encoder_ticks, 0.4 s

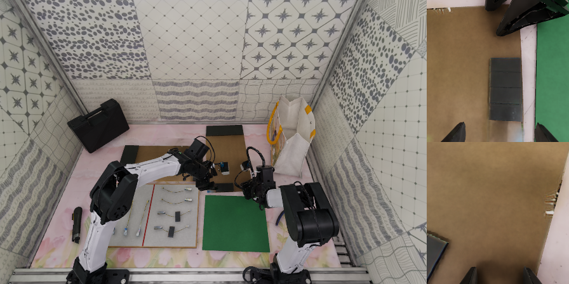R joints 7 98 33 17 -12 -14, 366 -227 15, 62 28 -73, 42 -91 1, 41. L joints -41 127 95 -29 22 43, 356 -87 57, 7 -58 -81, -100 -3 -6, 61. Camera -116 -79 896, 63 0 -77, 0 -100 0
2128,3159,2425,2238,1913,1883,41,1583,3493,3127,1714,2303,2539,61

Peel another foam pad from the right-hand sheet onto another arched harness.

2129,3167,2426,2211,1919,1881,42,1575,3539,3150,1699,2303,2531,62
